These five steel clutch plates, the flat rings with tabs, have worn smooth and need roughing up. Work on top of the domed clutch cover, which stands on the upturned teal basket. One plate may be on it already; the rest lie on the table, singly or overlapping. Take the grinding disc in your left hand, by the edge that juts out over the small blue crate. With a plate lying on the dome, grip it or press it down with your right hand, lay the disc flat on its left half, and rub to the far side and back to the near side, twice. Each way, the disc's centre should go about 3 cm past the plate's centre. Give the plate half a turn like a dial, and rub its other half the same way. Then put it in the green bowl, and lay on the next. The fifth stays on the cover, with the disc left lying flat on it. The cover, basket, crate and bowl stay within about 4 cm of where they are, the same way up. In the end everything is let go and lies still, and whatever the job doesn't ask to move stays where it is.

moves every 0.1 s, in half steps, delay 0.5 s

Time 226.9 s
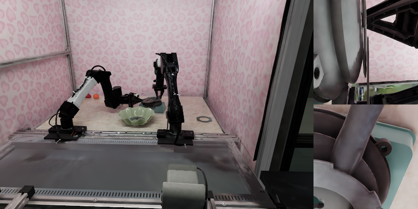C519 R503619604494600502600506501020 L477618593598497483496400497002

R501514489493500498490 L494496594491436497499
R502512487493500498490 L490498576491448497499
R502512487493498498490 L488498561491460499499
R502512487493498498490 L486498548491468497499
R502514487493498498490 L487498540489474497499
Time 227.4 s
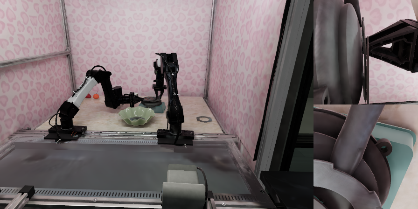C519 R503619604494600503600506501020 L478618601600496502496400496002

R502512487493498498490 L487500511489496499499
R502512487493498498490 L486502483490518501499
R502512487493498498490 L485504459492534502499
R502512487493498498490 L484506436495550504499
R502512487493498498490 L485504419497558505499
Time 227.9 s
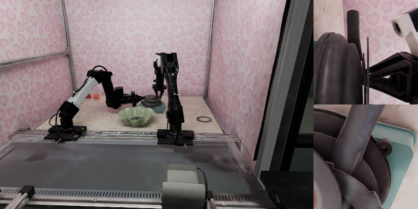C519 R503619604493600503600507500020 L480618608598495522495400497002

R503512489493500498490 L488502407499562504499
R503512489493500498490 L490502421499550504499
R505512488493500498490 L489500424501546502499
R505512488493500498490 L488498428501542502499
R503512489493500498490 L487498439501538502499
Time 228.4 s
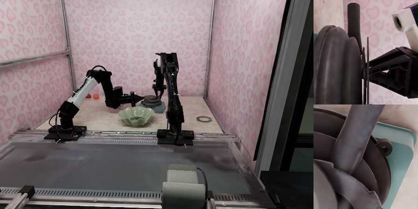C519 R503619604493600503600507501020 L478618606599495513495400500002

R505512488493500498490 L489496451503530501499
R503512489493500498490 L490494461504522499499
R505512488493500498490 L490492469508516498499
R505512488493500498490 L490490476511514496499
R505512488492500496490 L495476489502504499499
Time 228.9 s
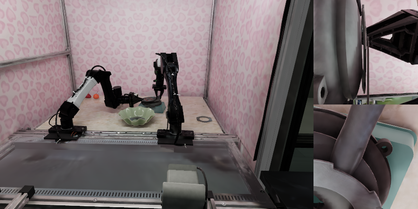C519 R503619604493600503600507501020 L477618597599496490496400499002

R505512488492500496490 L499462503492496502499
R505512488493500498490 L497462503490496503499
R505512488493500498490 L496464501492498502499
R505512488492500496490 L496466501
R505512488492500496490 L496466501
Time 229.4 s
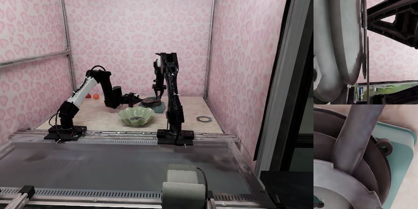C519 R503619604493600503600507501020 L476618593598497482496400497002

R505512488493500498490 L496466501
R505512488492500496490 L496466501
R505512488492500496490 L498468501
R505512488492500496490 L499470503505498494499
R505512488492500496490 L499472503508498493499
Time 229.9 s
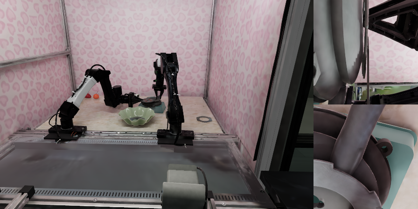C519 R503619604493600503600507501019 L477618593598499483499400501002

R505512488492500496490 L499474504510498493499
R505512488492500496490 L499474504510500493499
R505512488492500496490 L499476504512500492499
R505512488492500496490 L501478504511500495499
R505512490492500496490 L501482502509500495499
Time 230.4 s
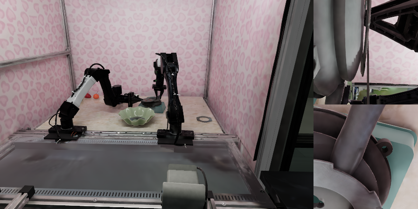C519 R503619604493600503600507501019 L476617593599500483501400506002

R505512490492500496490 L503488501507500496499
R505512490492500496490 L501494502
R507512489492500496490
R507512489492500496490 L501504504
R507512489492500496490 L503504503
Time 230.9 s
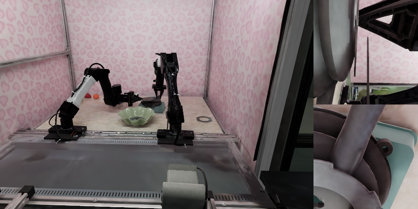C519 R502619604493600503600507501019 L476615593599498483499400504002

R507512489492500496490 L503506501
R507512489492500496490 L500508500
R507512489494500495490 L500510500
R507512489494500495490 L500510500
R507512489494500495490 L500510500
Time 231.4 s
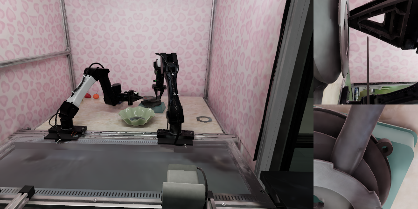C519 R502619604492600503600508501019 L476613593598497483497400501002

R507512489494500495490 L500510500
R507512489494500495490 L475500514495498504499
R507512489494500495490 L451492530494498506499
R507512489494500495490 L451492526494498506499
R507498489494500495490 L438488536495496504499
R507484489494500495490 L433484534498496501499
R507478489494500495490 L441484525
R505454482494500495490 L434486531500496500499
R499432477 L433486534500494500499
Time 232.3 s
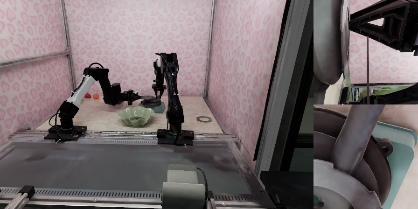C519 R502619604492600503600508501019 L474613595599497485498400502002

R498420482 L441488527
R488420468511502496500 L462488514
R500500500500500500500 L500500500500500500499
R500500500500500500500 L500500500
R505490517
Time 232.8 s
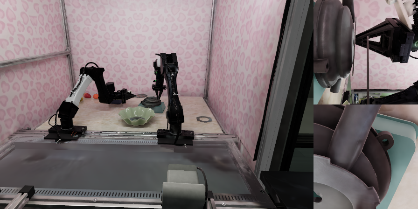C519 R502618601493600497600507501008 L462613605600498491498400503002

R506474519511502501500
R508472520513502500500
R508472520513502500500 L501502496
R508472520513502500500
R510460520513502500500
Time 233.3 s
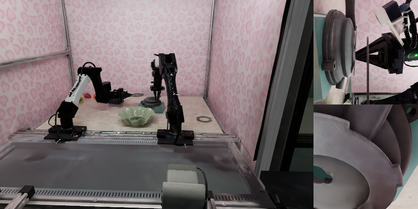C519 R499619596494599489600507503008 L456613609600498494498400502002

R508448518511502501500
R506436513511500501500
R508432504506500498500
R509436495
R510438493
R516458497505506494534
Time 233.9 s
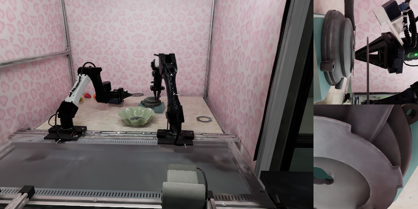C519 R499618597493599491600507503008 L456613609600498494498400502002

R520476502506512492534
R521486508507514489519
R521486514511518488500
R522484518513518489500
R523484520515520489500
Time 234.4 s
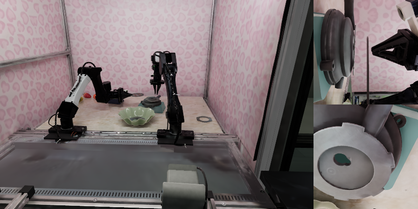C519 R498608600492600495600508503015 L456613609600498494498400502002

R521484519515518489500
R519482515514514491500
R516480510513510494500
R515478508511508495500
R513474507509506495500
